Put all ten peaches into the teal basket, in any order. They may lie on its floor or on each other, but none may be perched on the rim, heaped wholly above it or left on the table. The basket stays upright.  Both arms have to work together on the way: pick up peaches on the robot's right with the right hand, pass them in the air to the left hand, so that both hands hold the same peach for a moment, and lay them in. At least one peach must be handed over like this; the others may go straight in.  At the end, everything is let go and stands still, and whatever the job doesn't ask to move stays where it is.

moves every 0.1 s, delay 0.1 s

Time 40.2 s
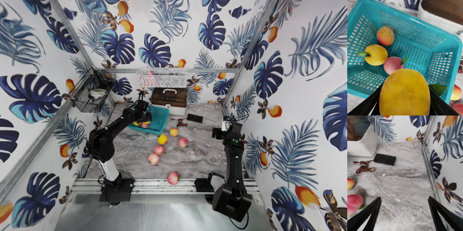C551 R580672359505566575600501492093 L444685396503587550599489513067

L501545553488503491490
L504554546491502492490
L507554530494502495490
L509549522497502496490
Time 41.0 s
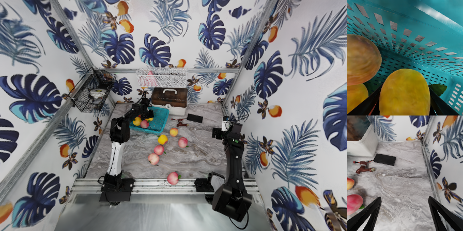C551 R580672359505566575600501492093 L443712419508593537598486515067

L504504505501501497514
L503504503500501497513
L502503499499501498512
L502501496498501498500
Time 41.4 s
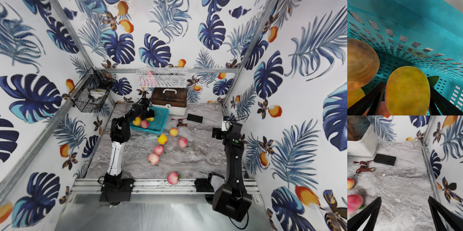C551 R580672359505566575600501492093 L443712421509592538598485515079

L499488487497501498500
L497474479496501498500
L498452464496500498500
L499430453
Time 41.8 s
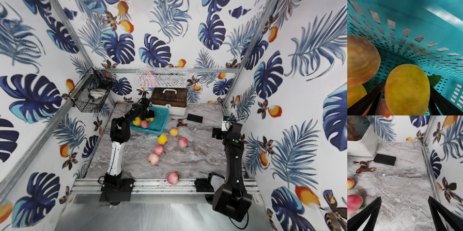C551 R580672359505566575600501492093 L443710417508594534598486515079

L511428438499502499500
L520439429498503499500
L532467417493505501500
L536488413489506503500
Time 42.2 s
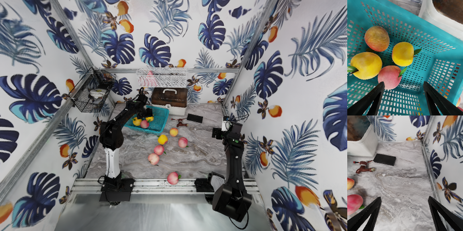C551 R580672359505566575600501492093 L446690402509593537598486512079

L532498412487505504505
L529498413488504504505
L527493414489503504505
L527491415491502504500
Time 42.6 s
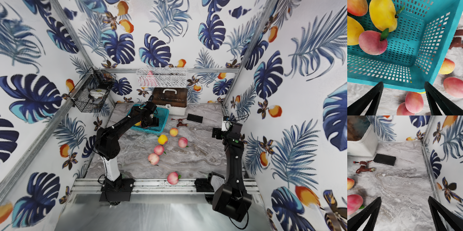C551 R580672359505566575600501492093 L461688373508597524600491501084

L527494416491502504500
L526499415490502504500
L525504416489502504500
L525508417489502505500
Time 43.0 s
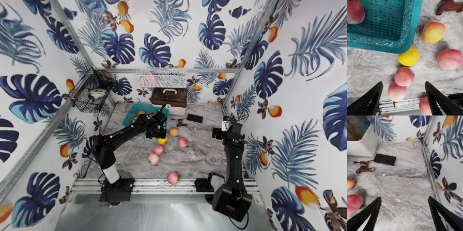C551 R580672359505566575600501492093 L475686347507598517599494491085

L524510417489502505505
L524512417489501505505
L523513417489501505500
L524516417488501506500
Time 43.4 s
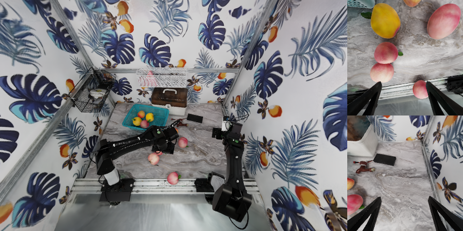C551 R580672359505566575600501492093 L486687325506599511598496482089

L524520420489501507500
L526520423490500507500
L521514439493499505500
L515509452495499504500
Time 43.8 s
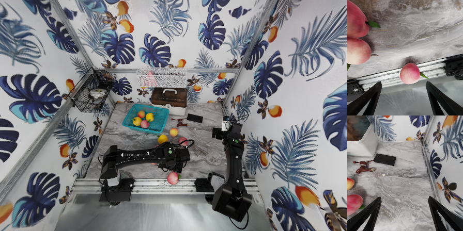C551 R580672359505566575600501492093 L499693297503600503596498472089

L503505473496498503500
L496503488497496504500
L492503496497496504500
L492503497497496504500
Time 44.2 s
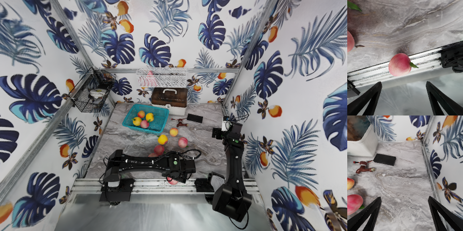C551 R580672359505566575600501492093 L501693291503600503596498472089

L492503497497497504500
L492503497497497504500
L493503497497498504500
L494503498498498503500
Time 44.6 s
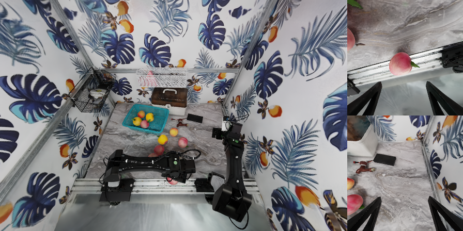C551 R580672359505566575600501492093 L501693291502600502596498473089

L496502499
L498501500
hold
hold
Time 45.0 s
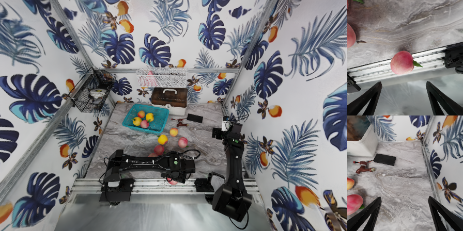C551 R580672359505566575600501492093 L500694290500600500597500475089

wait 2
L507516501500501496500
L514532502501501492500
L511551502501501493500
L510559502501501494500
L507551501500501496500
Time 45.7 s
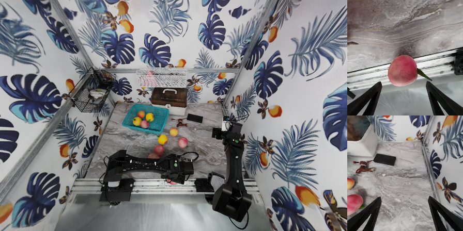C551 R580672359505566575600501492093 L499705290500600500597500475089

L505541501500501498500
L504524501
L504512501500501498500
L502507500500501499460
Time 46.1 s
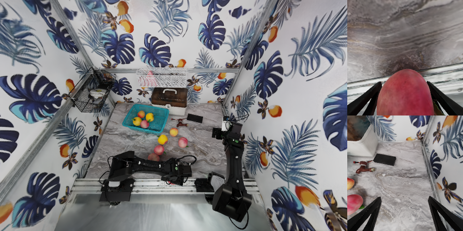C551 R580672359505566575600501492093 L498717290499600500597501475089

L502505500500501499460
L500504500500501500460
L500503500500501500460
L496501499500501502460
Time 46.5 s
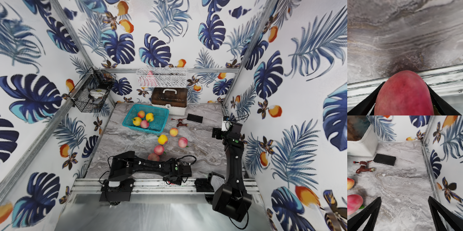C551 R580672359505566575600501492093 L498718291499600500597501476070

L493499499500501503460
L488482499500501505490
L483466499500502508490
L484440506503501505490
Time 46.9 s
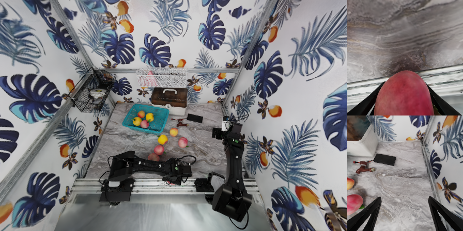C551 R580672359505566575600501492093 L496717290496600499597504476070

L490420514506501500490
L486418537513499494490
L479426557520497491490
L466448573525495492490
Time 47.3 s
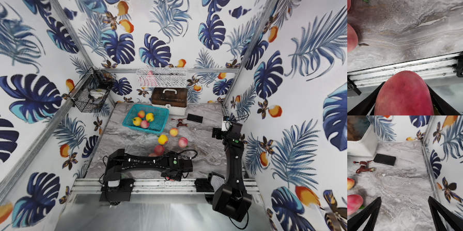C551 R580672359505566575600501492093 L494695298500600506598501479070

L462465580527494494490
L458476581527495496490
L460479582528495495490
L463476583529496494490
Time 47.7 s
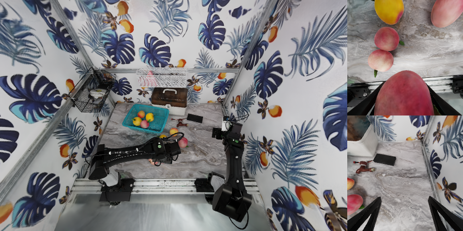C551 R580672359505566575600501492093 L480688322500596526600502491070

L465472583530496493490
L466470584530496493490
L466470584530496493490
L464472580528496495490
